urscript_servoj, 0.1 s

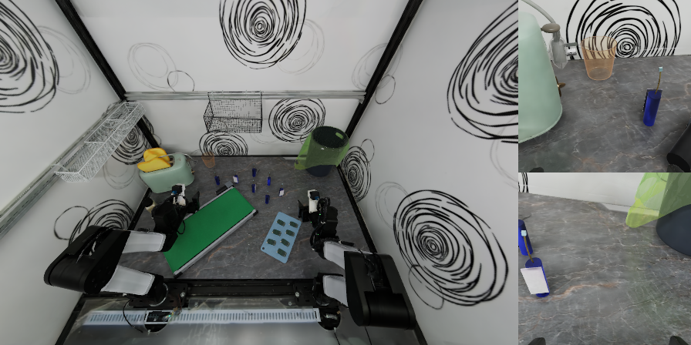R joints -4 75 12 45 -11 -6, 344 -294 115, 94 13 -32, 16 -99 5, 74. L joints -9 89 16 60 -4 -1, 381 254 128, 97 -8 -22, -9 -100 0, 74. Camera -55 -71 801, 64 0 -77, 0 -100 0
servoj([-0.0744, 1.3124, 0.2060, 0.7833, -0.1972, -0.1087]) # right
rq_move(52) # right
servoj([-0.1598, 1.5448, 0.2847, 1.0417, -0.0762, -0.0145]) # left
rq_move(52) # left

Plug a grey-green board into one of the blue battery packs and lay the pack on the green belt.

servoj([-0.0443, 1.1634, 0.2872, 0.3449, -0.3156, -0.2668]) # right
rq_move(84) # right
servoj([-0.2310, 1.6145, 0.4216, 0.9297, -0.1447, -0.0379]) # left
rq_move(81) # left
